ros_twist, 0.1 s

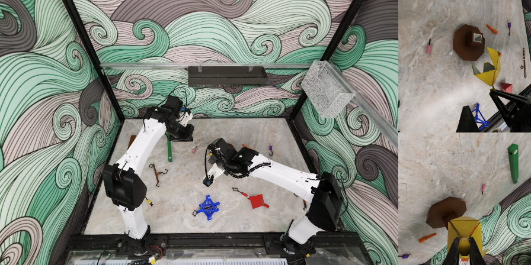R 303 -9 167, 55 22 -81, 42 77 49, 13. L 369 102 247, 23 -49 -84, -30 -86 42, 0. Camera -135 75 876, 65 -1 -76, -1 -100 1

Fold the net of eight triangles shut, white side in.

right_twist: {linear: {x: 0.011, y: -0.004, z: 0.008}, angular: {x: -0.26, y: -0.17, z: 0.07}}
right_gripper: {position: 0.000}
left_twist: {linear: {x: 0.035, y: -0.103, z: 0.091}, angular: {x: 0.05, y: -0.39, z: -0.27}}
left_gripper: {position: 0.000}
